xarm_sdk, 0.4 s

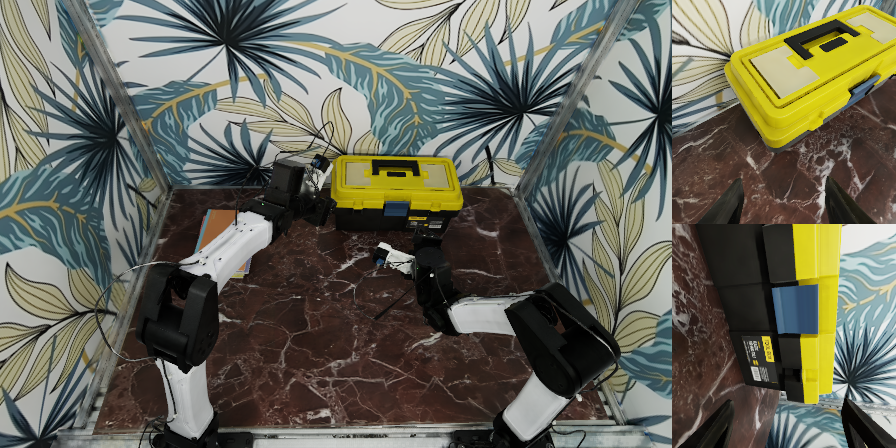R 431 -167 141, 96 -3 -26, 26 -13 96, 79. L 501 63 214, 67 -49 -57, -58 -82 2, 59. Camera -116 48 897, 62 -2 -78, -1 -100 1
right.set_servo_cartesian([430.8, -167.2, 140.7, 105.3, -6.6, 86.3])
right.set_gripper_position(708)
left.set_servo_cartesian([500.6, 62.8, 214.2, 178.2, -55.4, -33.9])
left.set_gripper_position(533)

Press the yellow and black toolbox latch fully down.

right.set_servo_cartesian([427.0, -167.6, 152.3, 103.4, -14.0, 86.4])
right.set_gripper_position(711)
left.set_servo_cartesian([495.0, 68.0, 226.4, 179.4, -57.8, -35.8])
left.set_gripper_position(538)
